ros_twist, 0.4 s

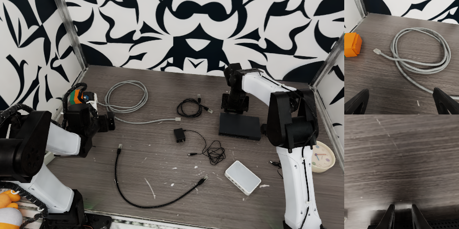R 506 -171 15, 25 -7 -97, -8 -100 5, 26. L 377 346 67, 88 7 -47, 12 -99 7, 91. Camera -130 4 723, 64 8 -77, 13 -99 0

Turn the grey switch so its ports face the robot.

right_twist: {linear: {x: -0.001, y: 0.002, z: 0.034}, angular: {x: 0.01, y: -0.07, z: 0.02}}
right_gripper: {position: 0.027}
left_twist: {linear: {x: 0.000, y: 0.000, z: 0.000}, angular: {x: 0.00, y: 0.00, z: 0.00}}
left_gripper: {position: 0.091}
